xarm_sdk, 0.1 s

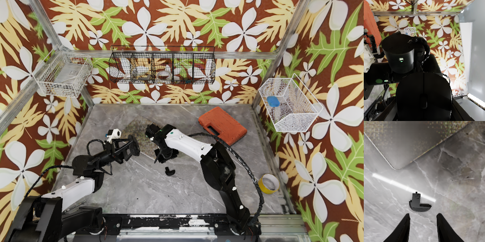R 283 11 80, 8 1 -100, 45 -89 3, 36. L 250 138 276, 38 -90 23, -11 20 97, 57. Camera -118 -57 882, 63 -1 -78, 0 -100 1
right.set_servo_cartesian([282.7, 10.5, 80.2, 178.4, -4.1, 27.1])
right.set_gripper_position(323)
left.set_servo_cartesian([250.2, 138.1, 275.6, 76.9, -1.1, 23.3])
left.set_gripper_position(510)

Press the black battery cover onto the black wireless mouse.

right.set_servo_cartesian([265.7, 15.0, 57.0, 179.4, 1.0, 26.5])
right.set_gripper_position(327)
left.set_servo_cartesian([250.0, 138.0, 275.6, 76.9, -1.1, 23.3])
left.set_gripper_position(272)
